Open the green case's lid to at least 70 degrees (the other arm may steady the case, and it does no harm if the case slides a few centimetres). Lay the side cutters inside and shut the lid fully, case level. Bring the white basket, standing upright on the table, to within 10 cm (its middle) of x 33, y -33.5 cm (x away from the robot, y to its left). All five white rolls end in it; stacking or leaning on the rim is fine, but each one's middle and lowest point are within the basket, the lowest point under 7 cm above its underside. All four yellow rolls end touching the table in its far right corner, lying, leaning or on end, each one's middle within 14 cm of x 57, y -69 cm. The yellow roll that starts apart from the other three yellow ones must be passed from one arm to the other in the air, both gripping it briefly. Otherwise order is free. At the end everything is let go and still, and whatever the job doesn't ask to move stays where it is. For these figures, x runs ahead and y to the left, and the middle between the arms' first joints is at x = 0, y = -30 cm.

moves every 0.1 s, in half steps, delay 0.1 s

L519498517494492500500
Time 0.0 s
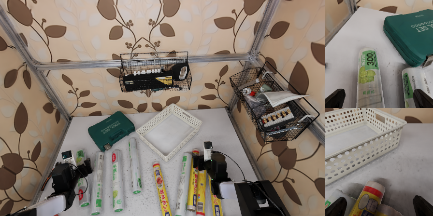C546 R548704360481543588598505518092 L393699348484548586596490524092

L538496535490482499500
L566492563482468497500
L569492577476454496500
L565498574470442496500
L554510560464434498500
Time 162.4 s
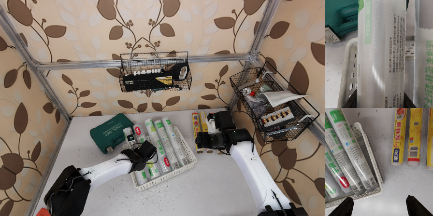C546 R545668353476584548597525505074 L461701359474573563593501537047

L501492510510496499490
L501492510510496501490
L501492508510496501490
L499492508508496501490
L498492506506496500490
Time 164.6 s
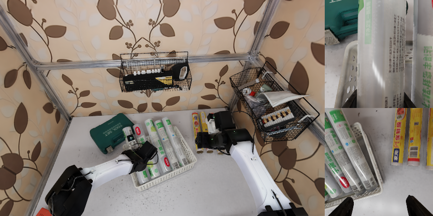C546 R545668353476584548597525505074 L461701360473570566592499539049

L500496500500502500508
hold
hold
hold
L509482479
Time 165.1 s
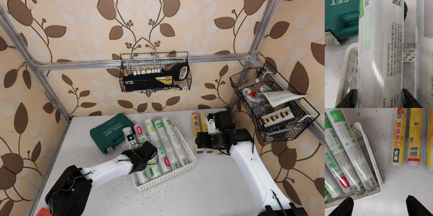C546 R545668353476584548597525505074 L461700360473569567592499539058

L517464459
L521436429
L520414409498502500500
L483410401496504500500
L445416398492508501500
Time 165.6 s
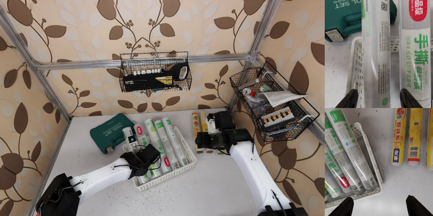C546 R545668353476584548597525505074 L467686348479569569594495533058

L410434400488510503500
L400452401482514507500
L418472412479518509500
L429486425477518511500
L448502442479514511500
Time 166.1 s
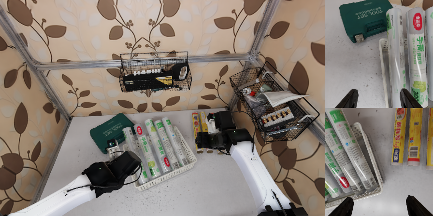C546 R545668353476584548597525505074 L452668332487570571596492526058

L461512455479512511500
L476524470481508511500
L485528481483506509500
L493530489486502507500
L495528492488502505500
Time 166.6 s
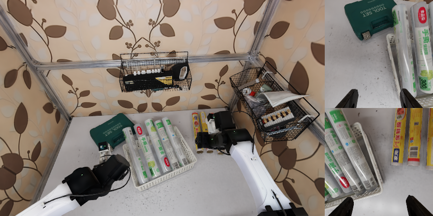C546 R545668353476584548597525505074 L447666327488572568597495522058

L494526494490500505500
L496524494490500503500
L496522496492500503500
L498516498494500504500
L500512500
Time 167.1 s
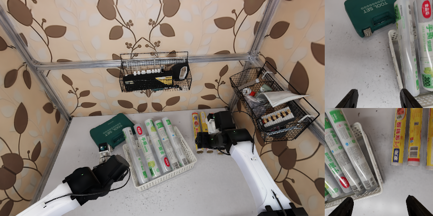C546 R545668353476584548597525505074 L447668326488574566598497522058

L502508500
hold
hold
hold
hold
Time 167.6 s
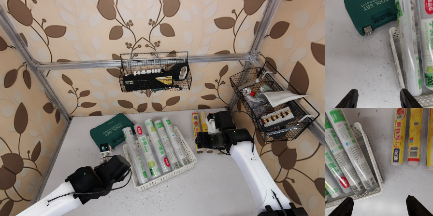C546 R545668353476584548597525505074 L447669326487575565598498521058

hold
hold
hold
hold
hold
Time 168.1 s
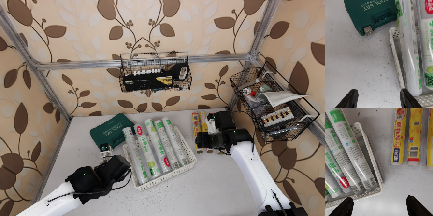C546 R545668353476584548597525505074 L447669326487575565598498521058

hold
hold
hold
hold
hold
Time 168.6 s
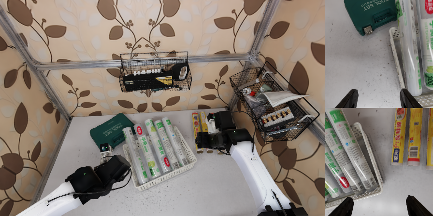C546 R545668353476584548597525505074 L447669326487575565598499521058

done
